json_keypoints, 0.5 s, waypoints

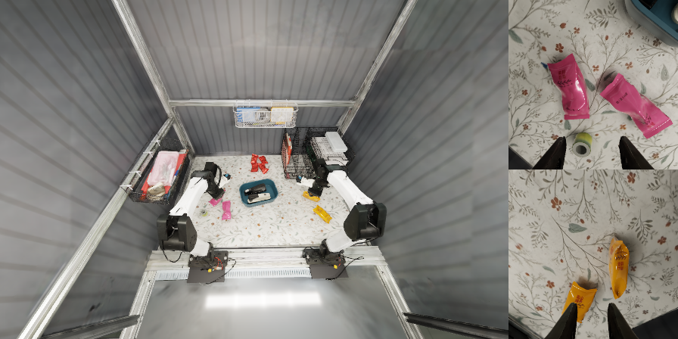R 304 -281 141, 10 1 -99, 85 -52 8, 26. L 309 274 142, 21 -4 -98, -67 -74 -11, 47. Camera -114 66 882, 63 -1 -78, -2 -100 0
{"right": {"points": [292.4, -282.0, 260.1, 285.0, -269.1, 138.9, 323.9, -292.9, 142.6]}, "left": {"points": [283.2, 279.2, 259.4, 286.3, 249.4, 138.5, 331.1, 298.8, 146.1]}}

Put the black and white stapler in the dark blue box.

{"right": {"points": [292.3, -282.1, 260.1, 284.9, -269.0, 138.9, 323.9, -293.0, 142.6]}, "left": {"points": [277.7, 280.1, 257.7, 280.0, 252.1, 136.2, 324.5, 302.6, 144.4]}}
